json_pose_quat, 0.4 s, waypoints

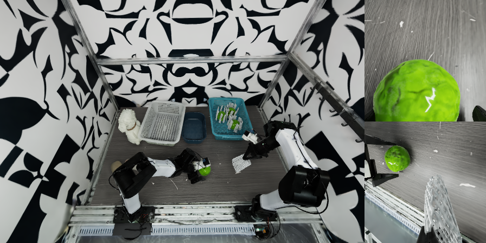R 223 -261 177, -7 53 -85, 15 -84 -53, 3. L 211 -47 27, 10 -71 -70, -99 -15 2, 90. Camera -127 63 907, 63 0 -78, -1 -100 0
{"right": {"position": [0.223, -0.261, 0.177], "rotation": [0.275, -0.958, -0.081, 0.012], "gripper": 0.003}, "left": {"position": [0.211, -0.047, 0.027], "rotation": [0.260, 0.702, -0.596, 0.291], "gripper": 0.090}}

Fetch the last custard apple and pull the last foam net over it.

{"right": {"rotation": [0.276, -0.958, -0.080, 0.013], "gripper": 0.000}, "left": {"position": [0.216, -0.052, 0.046], "rotation": [0.373, 0.619, -0.545, 0.424], "gripper": 0.092}}
